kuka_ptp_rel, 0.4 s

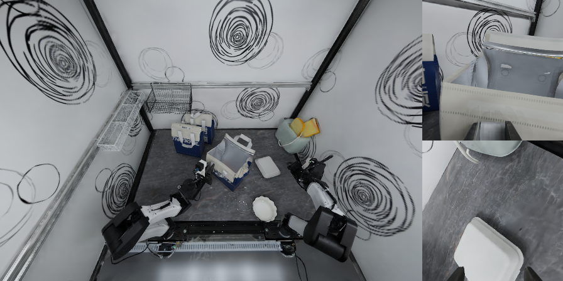R joints -30 66 34 -11 -20 34, 311 -412 135, 76 -3 -65, -54 -60 -60, 52. L joints -45 67 15 56 -13 -6, 274 76 235, 84 -55 6, -55 -83 12, 22. Camera -104 83 901, 64 -1 -77, -1 -100 0

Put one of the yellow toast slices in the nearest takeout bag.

R: PTP_REL {A1 -6.82, A2 18.86, A3 20.26, A4 4.08, A5 -8.51, A6 -29.65}
R: GRIP(32.4)
L: GRIP(12.2)
